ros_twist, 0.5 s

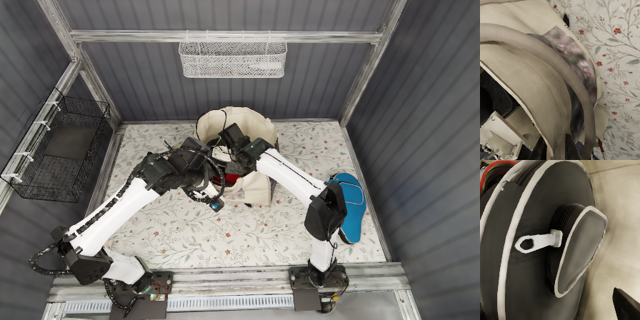R 393 -20 213, 60 16 -78, 80 -16 58, 93. L 247 66 284, 44 -32 -84, -44 74 -51, 14. Camera -161 -16 970, 57 -3 -82, -3 -100 1

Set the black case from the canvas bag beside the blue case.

right_twist: {linear: {x: 0.002, y: 0.000, z: 0.002}, angular: {x: -0.01, y: -0.02, z: 0.00}}
right_gripper: {position: 0.093}
left_twist: {linear: {x: 0.000, y: 0.000, z: 0.000}, angular: {x: 0.00, y: 0.00, z: 0.00}}
left_gripper: {position: 0.000}
